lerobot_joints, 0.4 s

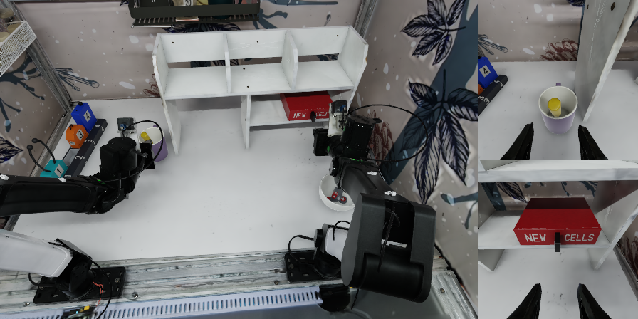R joints -17 57 24 10 -18 -6, 329 -355 162, 93 3 -37, 2 -100 -2, 37. L joints -35 74 23 34 -33 -10, 341 176 149, 96 -1 -27, -1 -100 -1, 44. Camera -227 -69 712, 65 -5 -76, -8 -100 -1
{"right_j1.pos": -17.2, "right_j2.pos": 56.8, "right_j3.pos": 23.7, "right_j4.pos": 10.4, "right_j5.pos": -17.6, "right_j6.pos": -5.5, "right_grip.pos": 37, "left_j1.pos": -35.3, "left_j2.pos": 74.5, "left_j3.pos": 22.5, "left_j4.pos": 33.6, "left_j5.pos": -32.9, "left_j6.pos": -10.1, "left_grip.pos": 44}

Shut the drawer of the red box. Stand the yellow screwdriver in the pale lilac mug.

{"right_j1.pos": -17.2, "right_j2.pos": 56.8, "right_j3.pos": 23.7, "right_j4.pos": 10.4, "right_j5.pos": -17.6, "right_j6.pos": -5.5, "right_grip.pos": 36, "left_j1.pos": -35.2, "left_j2.pos": 74.3, "left_j3.pos": 22.6, "left_j4.pos": 33.0, "left_j5.pos": -32.9, "left_j6.pos": -10.2, "left_grip.pos": 44}
